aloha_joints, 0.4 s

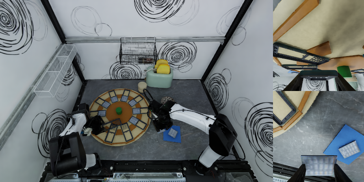R joints 46 97 72 -65 -1 24, 212 -86 104, 1 1 -100, 36 -93 -1, 51. L joints 13 78 44 -52 28 -99, 232 287 82, 19 -44 -88, 92 40 0, 53. Camera -123 66 885, 64 0 -77, 0 -100 0
[0.233, 1.365, 0.765, -0.903, 0.487, -1.731, 0.56, 0.809, 1.695, 1.263, -1.130, -0.014, 0.425, 0.54]

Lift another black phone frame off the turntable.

[-0.063, 1.361, 0.785, -0.874, 0.476, -1.849, 0.45, 0.868, 1.772, 1.372, -1.178, -0.020, 0.764, 0.48]
